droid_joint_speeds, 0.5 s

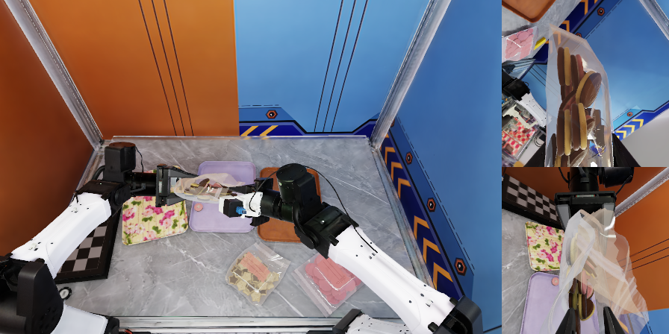R joints 37 68 61 -13 -23 -58, 268 -18 310, 46 83 -32, 68 -10 73, 24. L joints -10 85 65 -14 74 -101, 313 86 282, 7 -98 -16, 71 -7 70, 46. Camera -128 -62 881, 64 0 -77, 0 -100 -1

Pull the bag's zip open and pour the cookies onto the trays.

[-0.09, -0.18, -0.05, -0.16, -0.10, -0.04, 0.93, 0.00, 0.00, 0.00, -0.01, 0.00, 0.01, 0.99]
